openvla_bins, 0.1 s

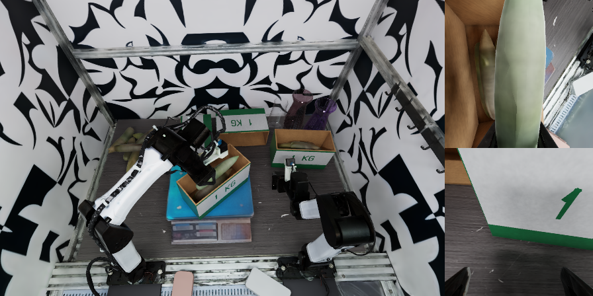R 273 115 1021, -3 -40 92, 99 -10 -1, 91. L -44 101 767, 40 50 77, 57 52 -63, 34. Camera 959, -1 -57 -82

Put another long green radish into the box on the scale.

128 128 128 128 128 128 255 128 134 137 126 126 129 0
